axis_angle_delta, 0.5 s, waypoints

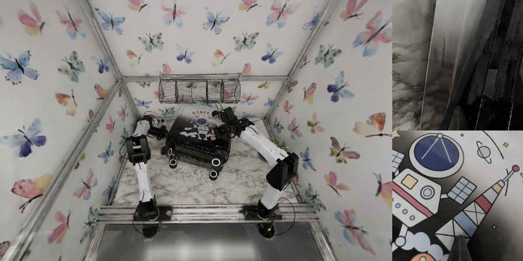R 408 -65 241, 52 30 -80, 50 -87 0, 0. L 476 247 108, 12 -81 -58, -1 -59 81, 0. Camera -116 65 897, 63 0 -78, -1 -100 0

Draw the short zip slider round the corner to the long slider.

right position: 0.0 0.0 -0.5; rotation: -0.67 0.71 0.21 1.4
left position: -0.3 -0.5 -0.9; rotation: 0.37 0.84 -0.39 2.2
